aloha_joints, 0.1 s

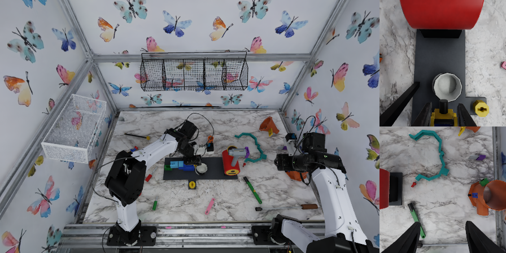R joints -14 61 60 -61 -6 -12, 246 -347 191, 47 0 -88, -1 -100 -1, 65. L joints -34 106 81 -46 26 50, 301 15 111, 0 -52 -86, -100 -1 1, 34. Camera -114 60 881, 63 0 -77, -1 -100 0
[-0.598, 1.858, 1.422, -0.805, 0.452, 0.870, 0.36, -0.251, 1.068, 1.040, -1.060, -0.111, -0.218, 0.71]

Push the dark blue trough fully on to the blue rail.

[-0.570, 1.818, 1.457, -0.886, 0.460, 0.897, 0.37, -0.251, 1.068, 1.040, -1.060, -0.111, -0.218, 0.70]
